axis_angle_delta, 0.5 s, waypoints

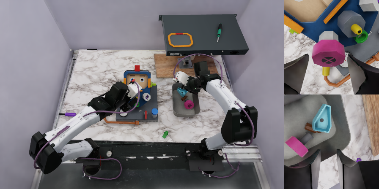R 349 -257 122, 42 22 -88, 88 -35 33, 30. L 258 131 174, 67 -33 -67, -66 -68 -32, 75. Camera -164 42 956, 49 -1 -87, -1 -100 1

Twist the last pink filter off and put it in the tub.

right position: 0.1 0.1 0.0; rotation: 0.27 -0.93 0.24 0.3; gripper: 3.1
left position: 0.3 -0.2 -0.5; rotation: -0.33 0.94 -0.01 0.6; gripper: 7.6
